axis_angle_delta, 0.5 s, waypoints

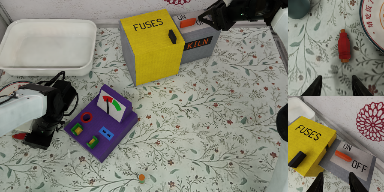R 553 -190 247, 55 61 -58, 74 -67 0, 39. L 241 338 37, -7 55 -83, 99 -7 -13, 46. Camera 15 5 708, 49 -1 -87, -1 -100 0

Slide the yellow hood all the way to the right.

right position: 0.0 0.0 0.0; gripper: 4.0
left position: 1.1 1.0 0.9; rotation: 0.62 -0.72 0.32 10.3; gripper: 4.7
